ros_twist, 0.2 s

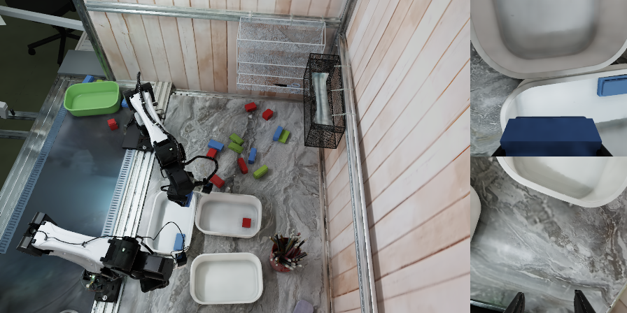R 205 -334 143, 22 -4 -97, 42 -90 13, 41. L 233 -44 128, 11 -15 -98, -10 -98 14, 63. Camera 451 -510 1233, -4 51 -86, 100 8 0

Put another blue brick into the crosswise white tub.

right_twist: {linear: {x: 0.000, y: 0.000, z: 0.000}, angular: {x: 0.00, y: 0.00, z: 0.00}}
right_gripper: {position: 0.041}
left_twist: {linear: {x: -0.010, y: -0.097, z: -0.100}, angular: {x: 0.19, y: 0.13, z: 0.09}}
left_gripper: {position: 0.048}
